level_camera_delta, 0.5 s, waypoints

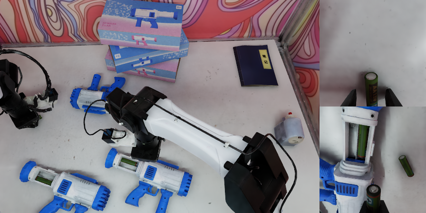R -19 697 244, 3 100 -3, 17 2 99, 13. L -411 780 381, -3 100 8, 60 8 -80, 37. Camera 795, 1 87 49, 100 -2 0

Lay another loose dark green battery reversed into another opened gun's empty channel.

R450495483503517502487 L500500500500501500499
